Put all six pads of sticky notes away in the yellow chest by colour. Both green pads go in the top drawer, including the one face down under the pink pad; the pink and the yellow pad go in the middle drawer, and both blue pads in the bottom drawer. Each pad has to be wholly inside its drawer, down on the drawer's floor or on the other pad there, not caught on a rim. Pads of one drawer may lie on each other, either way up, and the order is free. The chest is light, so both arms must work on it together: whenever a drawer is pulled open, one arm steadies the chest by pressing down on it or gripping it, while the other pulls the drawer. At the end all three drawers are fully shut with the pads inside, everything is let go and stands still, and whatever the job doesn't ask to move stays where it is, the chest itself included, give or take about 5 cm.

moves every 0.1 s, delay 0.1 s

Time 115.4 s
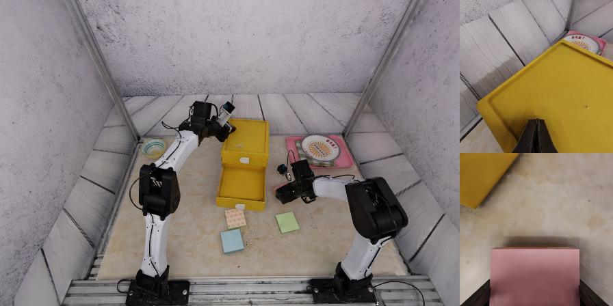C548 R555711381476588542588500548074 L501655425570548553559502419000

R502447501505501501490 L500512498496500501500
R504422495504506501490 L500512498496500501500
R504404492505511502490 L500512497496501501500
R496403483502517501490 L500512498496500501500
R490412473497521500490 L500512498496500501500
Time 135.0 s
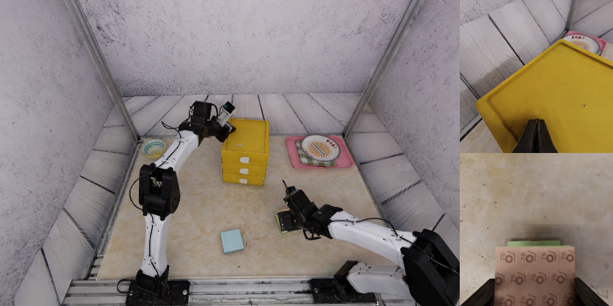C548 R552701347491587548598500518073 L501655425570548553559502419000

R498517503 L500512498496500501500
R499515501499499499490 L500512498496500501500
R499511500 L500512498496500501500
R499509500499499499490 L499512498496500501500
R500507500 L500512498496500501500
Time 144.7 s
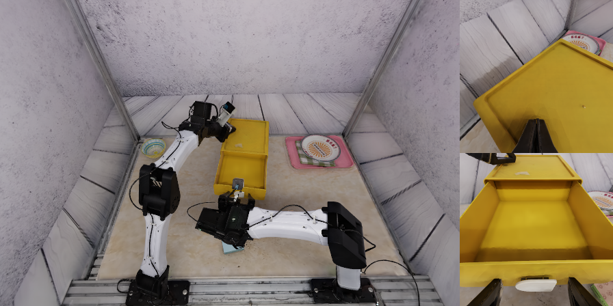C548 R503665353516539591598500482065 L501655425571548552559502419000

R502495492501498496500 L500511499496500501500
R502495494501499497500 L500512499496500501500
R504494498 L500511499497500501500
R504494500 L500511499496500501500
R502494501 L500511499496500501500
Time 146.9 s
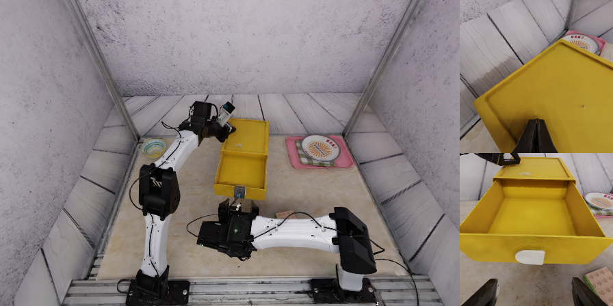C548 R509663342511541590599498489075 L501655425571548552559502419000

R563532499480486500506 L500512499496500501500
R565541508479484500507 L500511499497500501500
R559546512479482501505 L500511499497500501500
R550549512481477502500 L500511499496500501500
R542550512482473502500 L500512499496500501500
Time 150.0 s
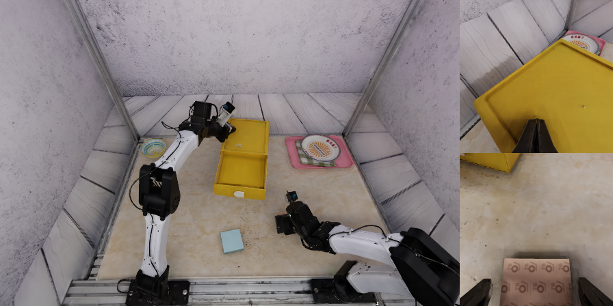C548 R551706350487574566598501519085 L501655425571548552559502419000

R501510502498501498500 L499512499496500501500
R501507501 L499512499496500501500
R502506501499502499500 L500511499497500501500
R501504500 L501511499496500501500
R501502500 L500512499496500501500
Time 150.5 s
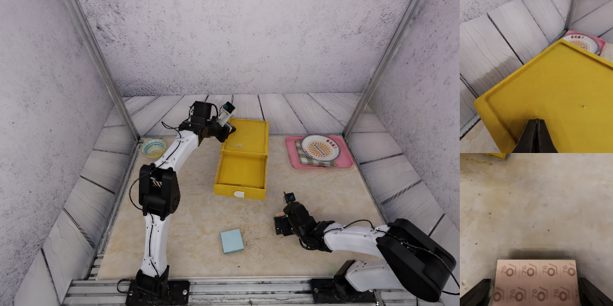C548 R551710350488576564598499519085 L501655425571548552559502419000

L500512499496500501500
L500511499497500501500
L500511499496500501500
L500512499496500501500
L500511499497500501500
L500511499497500501500
L500512499496500501500
L500512499496500501500
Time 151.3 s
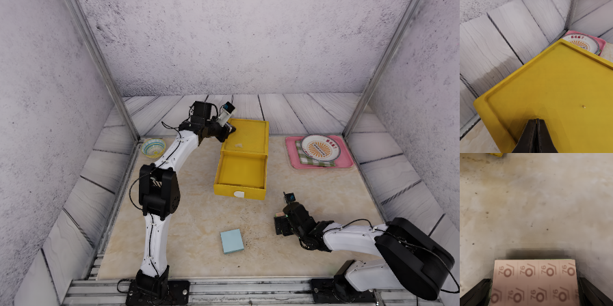C548 R552710350489576564598499518085 L501655425571548552559502419000

L500511499496500501500
L500511499497500501500
L500511499497500501500
R500500500500499500469 L500511499496500501500
R500500500500499500469 L500511499496500501500
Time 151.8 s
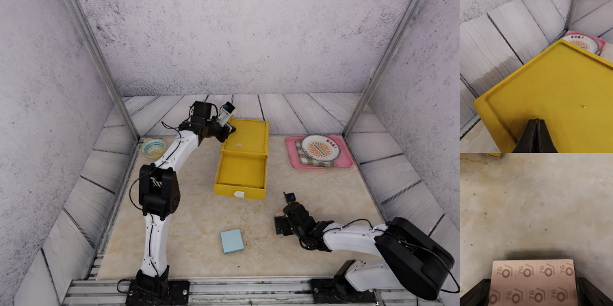C548 R552710351490576564599499517073 L501655425571548552559502419000

R500500500500499500482 L500511499497500501500
R499500499500499500482 L500511499497500501500
R497491502502499502482 L500512499496500501500
R494481506505499503490 L500511499496500501500
R496464504505499503490 L500511499496500501500
R496449502505499503490 L500511499497500501500
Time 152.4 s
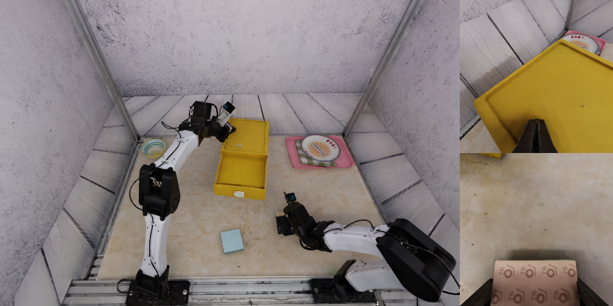C548 R552708351489575565599500517074 L501655425571548552559502419000

R502433503503500502490 L500512499497500501500
R509429501499501499490 L500511499497500501500
R516431501494502495490 L500512499496500501500
R521436500491502492490 L499511499496500501500
R514438504490502493490 L499512499496500501500
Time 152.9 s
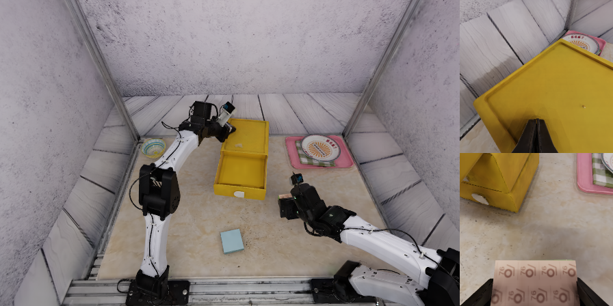C548 R552676356488570570599503514074 L501655425571548552559502419000

R504438507491501494490 L500512499496500501500
R488442514492501495490 L501512499496500501500
R478444519494502496490 L500511499496500501500
R466451523495503497490 L500511499497500501500
R456456524496504497490 L500511499497500501500
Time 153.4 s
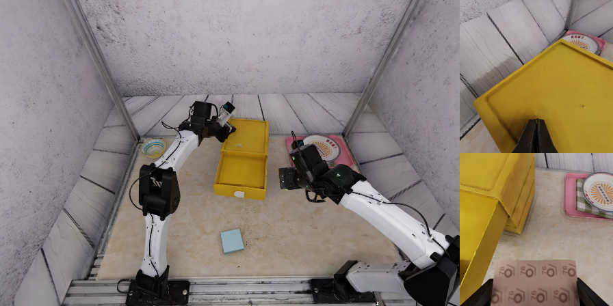C548 R545648367492574567599500512074 L501655425571548552559502419000

R447469525497505498490 L500512499496500501500
R443479525497506498490 L500512499496500501500
R442494524497508498490 L500511499497500501500
R442503523498509498490 L500511499497500501500
R446510522502508501490 L500512499496500501500
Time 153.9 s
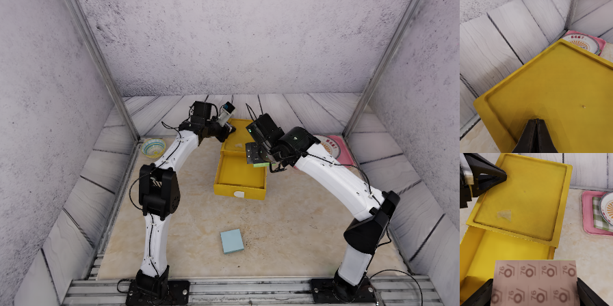C548 R517639381494575566600500509073 L501655425571548552559502419000

R450512522505507505490 L500512499496500501500
R472522513504505504490 L500511499497500501500
R487528508503504502490 L500511499496500501500
R499533502502503500490 L500511499497500501500
R502527500503503501490 L500511499497500501500
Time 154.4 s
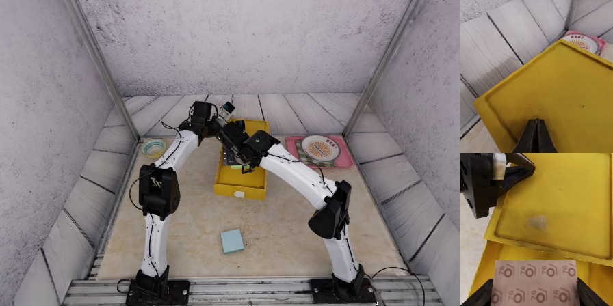C548 R505657385499578563600497505073 L501655425571548552559502419000

R502512500506502504490 L500512499496500501500
R500501501508502506490 L500512499496500501500
R500498502508502506490 L500511499497500501500
R500499501506502505490 L500511499497500501500
R501499500505501504490 L500511499497500501500
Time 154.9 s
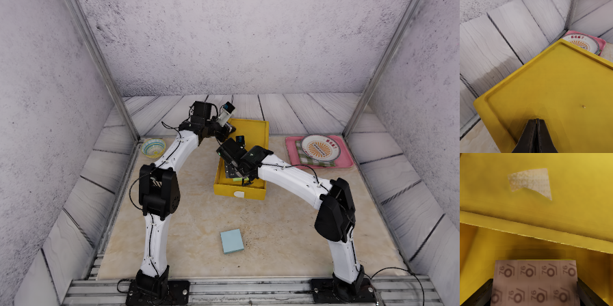C548 R507669384501578562600495504073 L501655425571548552559502419000

R501497500505501503490 L499512499496500501500
R502495499504501503490 L499512499496500501500
R502496498503501502490 L500511499497500501500
R502495498 L501511499497500501500
R502495498 L500512499496500501500
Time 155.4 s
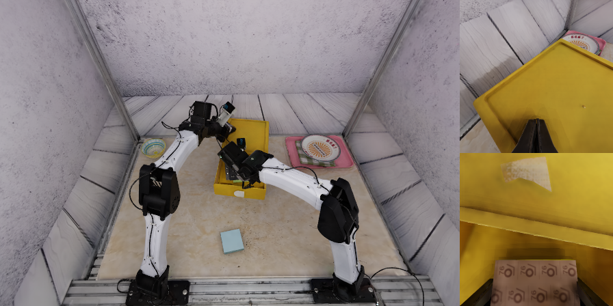C548 R507670384500577564600497504073 L501655425571548552559502419000

R502495497 L500511499496500501500
R502495497 L500511499497500501500
R502495497 L500511499497500501500
R502495497 L500512499496500501500
R502495498 L500511499496500501500
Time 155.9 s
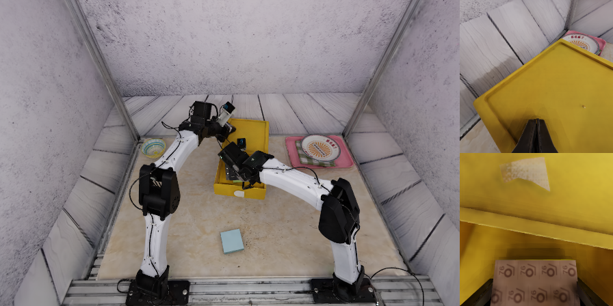C548 R507670384500576565600498503073 L501655425571548552559502419000

R501495498 L500511499497500501500
R501496499 L500512499497500501500
R501496499 L500511499497500501500
R501496500 L500512499496500501500
R501498500 L500512499496500501500
